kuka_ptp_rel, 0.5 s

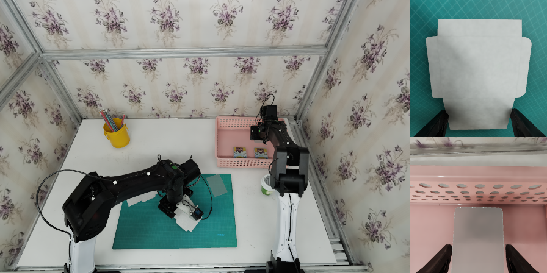R joints -5 141 115 -31 -1 -2, 601 -346 38, 56 -3 -83, -5 -100 0, 60. L joints -48 116 84 -59 1 80, 246 28 33, -2 0 -100, -79 61 2, 68. Camera -115 -77 881, 64 0 -76, -1 -100 0

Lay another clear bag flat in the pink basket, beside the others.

R: PTP_REL {A1 -0.02, A2 0.74, A3 0.22, A4 0.51, A5 -0.02, A6 -0.02}
R: GRIP(56.8)
L: PTP_REL {A1 0.19, A2 0.37, A3 -0.37, A4 0.74, A5 -0.01, A6 0.20}
L: GRIP(64.7)
